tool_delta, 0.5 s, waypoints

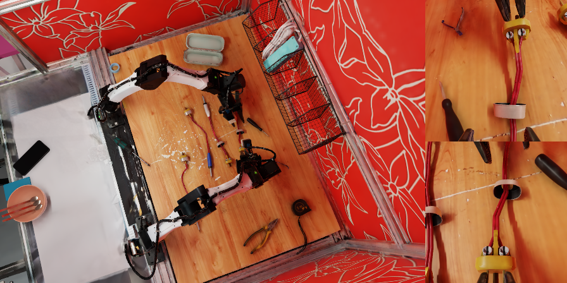R 139 1347 309, -17 68 72, 98 3 21, 14. L 118 1350 450, 43 55 -71, -89 36 -26, 40. Camera 1400, 1 97 26, 100 -1 0

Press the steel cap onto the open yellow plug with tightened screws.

R500500500500500500493 L502506502498504500501
